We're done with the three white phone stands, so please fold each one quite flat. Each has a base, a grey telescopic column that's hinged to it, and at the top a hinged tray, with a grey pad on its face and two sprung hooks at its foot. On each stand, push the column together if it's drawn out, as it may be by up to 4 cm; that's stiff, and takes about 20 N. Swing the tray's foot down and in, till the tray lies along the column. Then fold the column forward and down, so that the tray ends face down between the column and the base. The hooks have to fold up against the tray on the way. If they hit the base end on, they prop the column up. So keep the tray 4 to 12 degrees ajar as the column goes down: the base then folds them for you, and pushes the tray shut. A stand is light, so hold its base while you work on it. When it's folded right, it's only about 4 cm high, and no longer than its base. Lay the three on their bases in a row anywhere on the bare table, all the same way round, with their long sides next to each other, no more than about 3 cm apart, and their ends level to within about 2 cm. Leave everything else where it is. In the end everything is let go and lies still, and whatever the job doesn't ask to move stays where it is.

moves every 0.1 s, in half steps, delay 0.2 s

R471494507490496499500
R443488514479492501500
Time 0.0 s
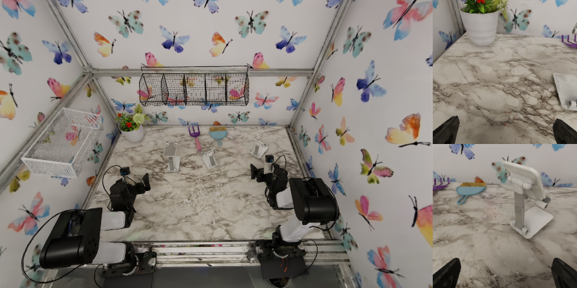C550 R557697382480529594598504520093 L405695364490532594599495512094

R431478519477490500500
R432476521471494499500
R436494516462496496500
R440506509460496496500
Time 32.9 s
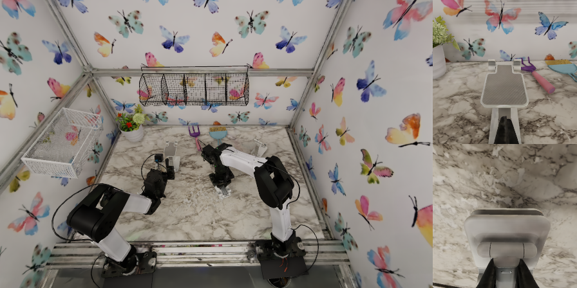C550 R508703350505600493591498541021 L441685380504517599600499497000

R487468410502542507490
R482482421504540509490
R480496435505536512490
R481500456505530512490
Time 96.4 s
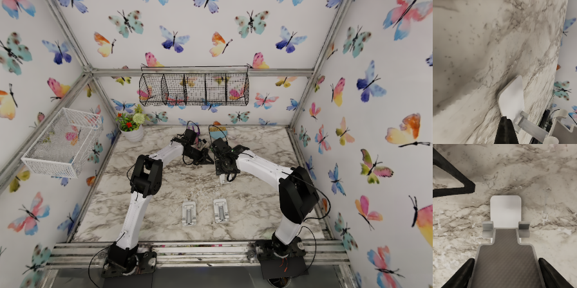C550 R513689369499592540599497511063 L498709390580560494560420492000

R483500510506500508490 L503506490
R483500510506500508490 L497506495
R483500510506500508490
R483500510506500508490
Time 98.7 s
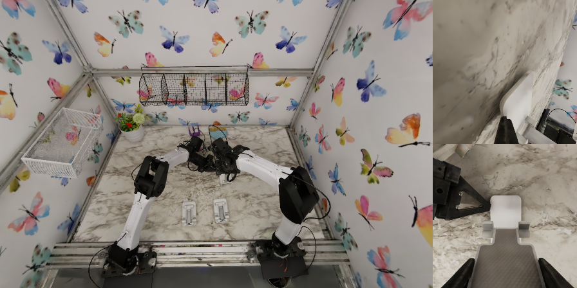C550 R513689369499592540599497511063 L506716383580560489560420498000

R483500510506500508490 L483548495495492517500
R490506499495500505490 L473568493491490525500
R494510492485500500490 L466582487488490528500
R495512486482500499490 L463590484486490529500
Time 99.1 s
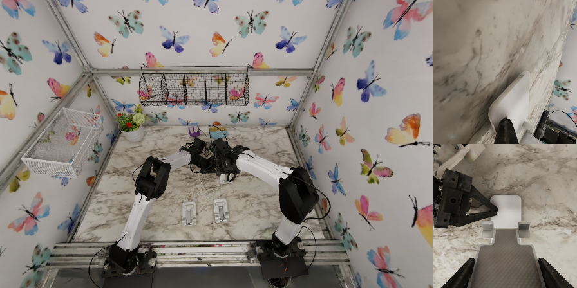C550 R513689369499592540599497511063 L508716382581559491559419498000

R502516476472500497490 L463590484486490529500
R507520465468500496490 L465588483486490529500
R511522457464498495490 L465588483486490529500
R511522457469498494490 L465588483486490529500
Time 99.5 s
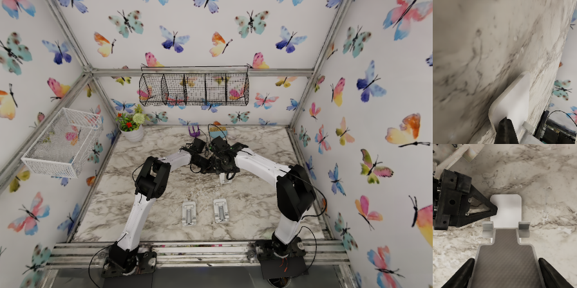C550 R513690369500593536599496511063 L508716382581558491559419498000

R512522454465498493490 L465588484486490531500
R514524448459498491490 L465588484486490531500
R515524444453498492490 L463588484486490531500
R516524438445498490490 L464588486488490530500
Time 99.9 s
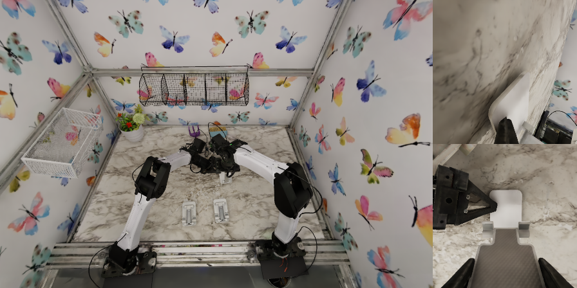C550 R513690369500595530599497511063 L508716382581558491558419497000

R516524432439498490490 L464588486488490530500
R516522432447498490490 L465588484486490529500
R515522434457498491490 L465588484486490531500
R515520436465498491490 L465588484486490531500
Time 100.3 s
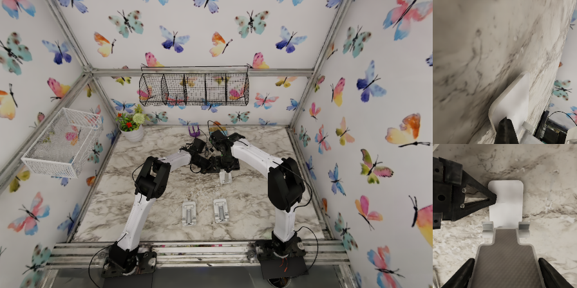C550 R513690369501599516599497511063 L508716382581558491558419497000

R518520439467498491490 L465588484486490531500
R518520439468498489490 L464588486488490530500
R516520438470498490490 L464588486488490530500
R516520438470498490490 L464588486488490530500
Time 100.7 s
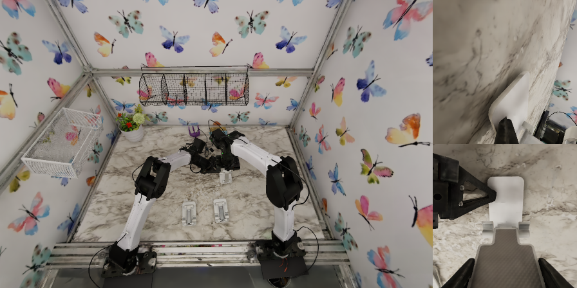C550 R513690369501599513599498511063 L508716382581558491558419498000

R516520438470498490490 L463588484486490531500
R522540425466500487490 L463588484486490531500
R527562414465502484490 L465588484486490531500
R528574416463500482490 L465588484486490529500
R527586422464500480490 L464588486488490530500
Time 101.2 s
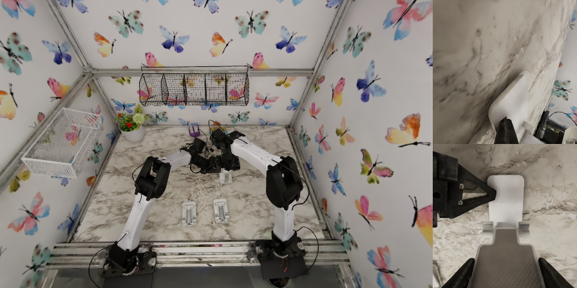C550 R513691368500599512599498511063 L508716382581558491558419498000

R528596435462500478490 L464588486488490530500
R527606439464500478490 L465588484486490531500
R528616441462500478490 L463588484486490531500
R530626442463500476490 L463588484486490531500
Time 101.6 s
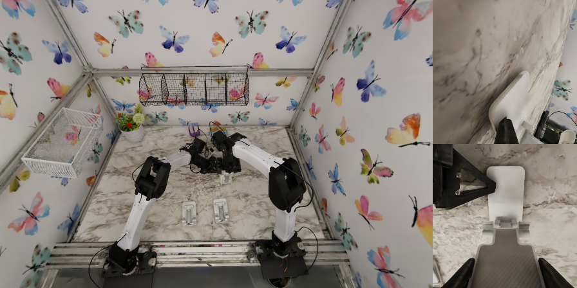C550 R514691365499599511599499511063 L508716382581558491558419498000

R532632442461502475490 L465588484488490530500
R532628442461502475490 L465588484488490530500
R534630441461502475490 L465588484486490529500
R535620439461502475490 L463588484486490531500
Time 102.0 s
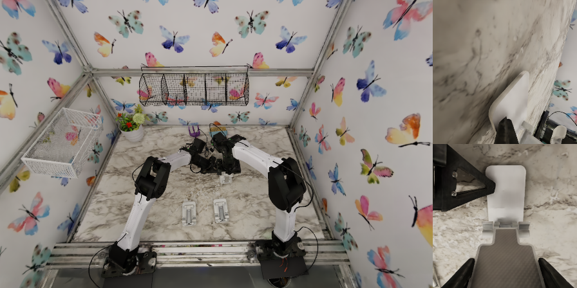C550 R514694365500599511599499511063 L508716382581558491558419497000

R533612436463500476490 L463588484486490531500
R529584446468500479490 L465588484486490531500
R523562452475500485490 L464588486486490529500
R517542461480500489490 L464588486486490529500
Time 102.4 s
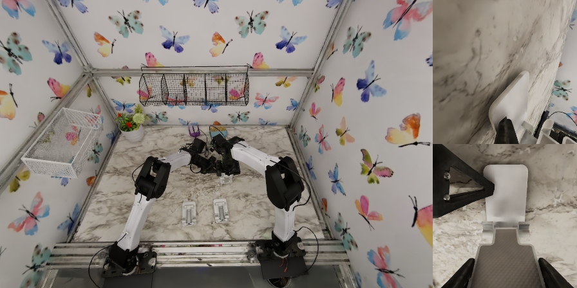C550 R514697366500599511599499510063 L508716382581558491558419497000

R511528468484500492490 L464588486486490529500
R514532464482500491490 L465588484486490531500
R514534464482500491490 L465588484486490531500
R514534464482500491490 L465588484486490529500
R514534464482500491490 L465588484486490529500
R514534464482500491490 L465588484486490529500
R514534464482500491490 L465588484486490531500
R514534464482500491490 L465588484486490531500
R514534464482500491490 L465588484486490531500
R514534464482500491490 L464588486486490529500
R520548464483502487490 L464588486486490529500
R528564466481504485490 L465588484486490529500
R531578463480504482490 L465588484486490529500
R534590459477504479490 L465588484486490531500
R536602458473504476490 L465588484486490531500
R539614454470504473490 L465588484486490531500
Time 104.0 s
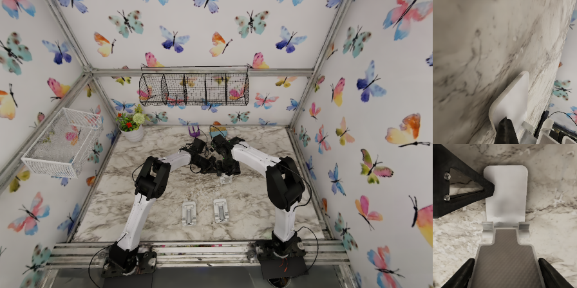C550 R514697366499599512599499510063 L508716382581558491558419497000

R539612454469504475490 L465586484488490530500
R537604454471504476490 L464588486486490529500
R529580462478504482490 L465588484486490531500
R520556470483502485490 L465588484486490531500
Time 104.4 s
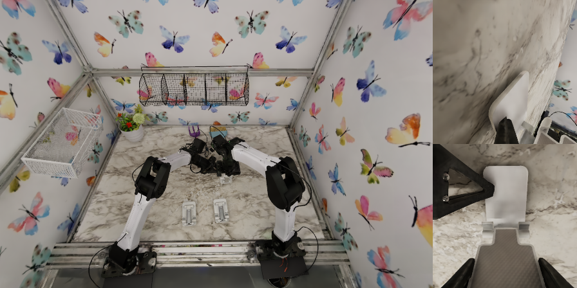C550 R514698366499599512599499510063 L508716382581558491558419497000

R514536479488502491490 L465588484486490529500
R506522485491502494490 L464588486486490529500
R508524484491502494490 L464588486486490531500
R510526484492504492490 L465588484486490531500
R512526487492504492490 L465586484486490529500
R512526487492504492490 L465588484486490531500
R510526486492504492490 L465588484486490531500
R510526486492504492490 L465588484486490529500
R510526486491504494490 L464588486486490529500
R510526486491504494490 L464588486486490531500
R510520486492504492524 L465588484486490531500
R510514486492504492524 L465586484486490529500
R509500488494504492518 L465588484486490531500
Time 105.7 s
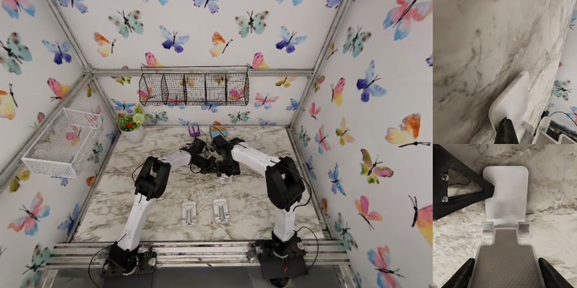C550 R514698366500599512599499510066 L508716382581558491558419497000

R506474493 L465588484486490531500
R502462499 L465588484486490531500
R499458504 L464588486488490530500
R497460505522500504500 L464588486486490529500
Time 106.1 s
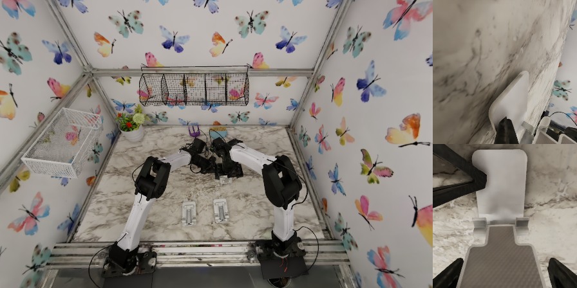C550 R516701364504600506599496510086 L508716382581558491558419497000

R495464505538498504500 L464588486486490531500
R495464503552496506500 L465588484486490531500
R492458514564498509500 L465588484486490529500
R490454530569500512500 L464588486488490530500
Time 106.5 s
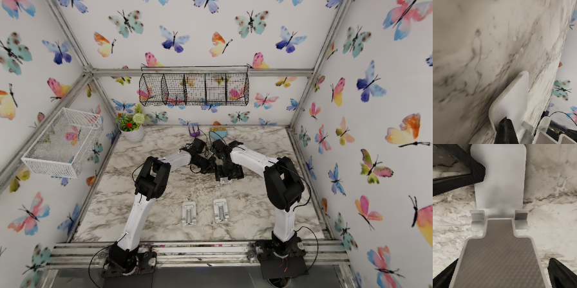C550 R516701361504600509599495512086 L508716382581558491558419497000

R488456538571504513500 L464588486486490531500
R485456540572506517500 L465588484486490531500
R485454540573508519500 L465588484486490531500
R485450540573508521500 L465588484486490529500
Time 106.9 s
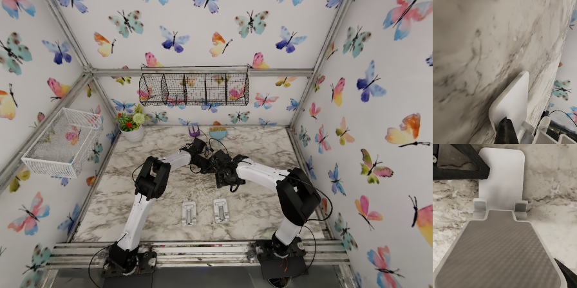C550 R517702358501595532599494515086 L508716382581558491558419497000

R483446541574508524500 L464588486486490529500
R481448540575508522500 L464588486486490531500
R482452539575506520500 L465588484486490531500
R482452537577508520500 L465588484486490529500
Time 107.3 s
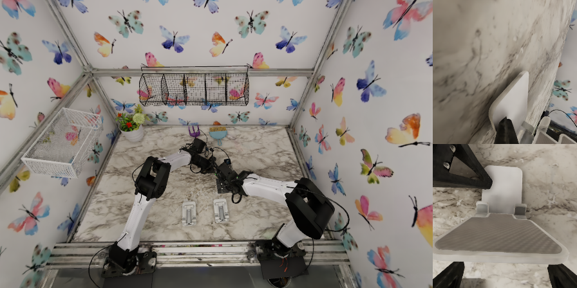C550 R517703357496584554599494516086 L508716382581558491558419497000

R482450537577508522500 L464588486488490530500
R482444539578510525500 L464588486486490529500
R481440540579512529500 L465588484486490531500
R482438539562514525500 L465588484486490531500
